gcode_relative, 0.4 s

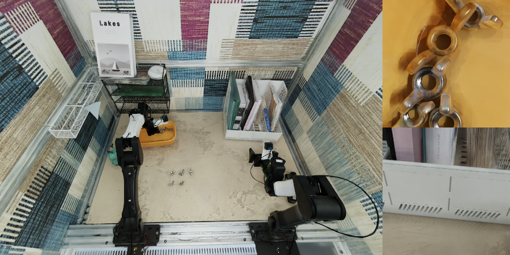R 368 -316 98, 97 -2 -26, -1 -100 4, 89. L 557 266 29, 23 -36 -90, -92 -37 -9, 4. Camera -104 64 904, 62 -1 -79, -2 -100 0

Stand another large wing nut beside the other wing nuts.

T2 G91 G1 X-1.2 Y-1.3 Z38.3 A0.2 B-3.6 C0.4 S0.0
